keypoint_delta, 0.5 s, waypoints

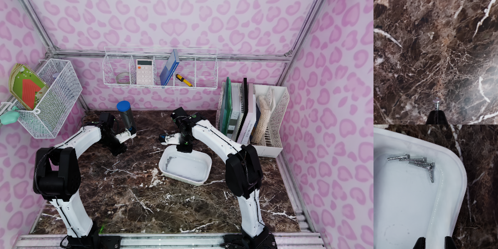R -15 751 480, -19 97 17, 7 -15 99, 18. L -308 806 499, 21 96 20, 68 0 -74, 3. Camera 876, 1 77 64, 100 -1 0

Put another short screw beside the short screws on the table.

R471523511511503489501501499 L469526509492500506496500498
